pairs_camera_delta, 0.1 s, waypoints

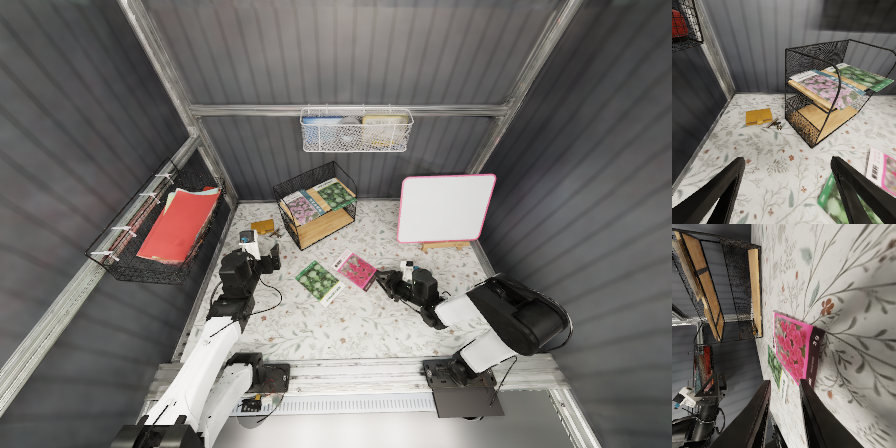R 159 203 796, -69 -19 70, 32 78 53, 28. L -242 79 703, 0 -52 85, 100 -3 -1, 87. Camera 797, -1 -63 -78

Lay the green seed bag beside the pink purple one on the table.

R: position x=-2 y=-17 z=-41 rotation rx=-0.5 ry=-1.1 rz=-1.1 grip=+12 | L: position x=+0 y=+0 z=+0 rotation rx=+0.0 ry=-0.3 rz=+0.0 grip=-1
